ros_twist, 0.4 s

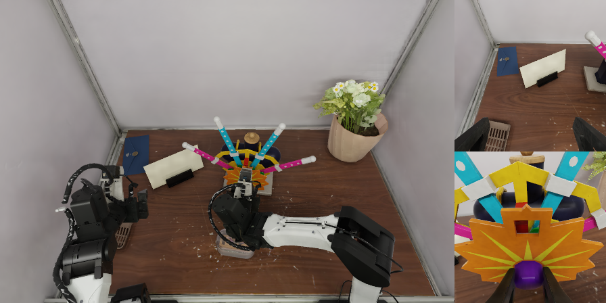R 340 0 165, 95 -16 -28, -18 -98 -3, 29. L 246 327 268, 86 1 -51, 1 -100 0, 91. Camera -126 46 885, 65 1 -76, 0 -100 -2

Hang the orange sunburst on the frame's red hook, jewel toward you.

right_twist: {linear: {x: -0.001, y: 0.001, z: 0.000}, angular: {x: 0.00, y: 0.02, z: 0.00}}
right_gripper: {position: 0.000}
left_twist: {linear: {x: 0.000, y: 0.000, z: 0.000}, angular: {x: 0.00, y: 0.00, z: 0.00}}
left_gripper: {position: 0.091}
